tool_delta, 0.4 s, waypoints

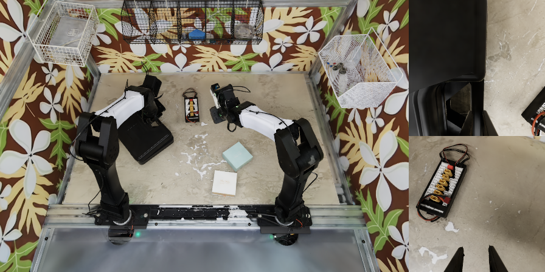R 45 819 584, -25 77 59, 91 -1 41, 30. L -230 852 579, -2 96 27, 75 -17 65, 13. Camera 928, -1 87 49, 100 2 0

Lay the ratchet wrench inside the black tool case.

R498498497502499499501 L504495516516504502487
